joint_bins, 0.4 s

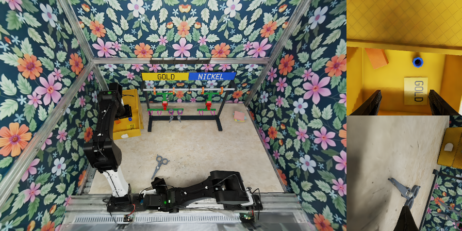R joints 93 120 73 -14 50 -37, 110 154 50, 75 35 -57, 50 26 82, 0. L joints 5 107 116 -80 -2 -9, 404 350 237, 30 8 -95, 25 -97 0, 62. Camera -117 68 886, 63 -1 -77, -1 -100 0

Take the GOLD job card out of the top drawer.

128 128 128 128 128 128 0 123 123 116 131 126 120 181
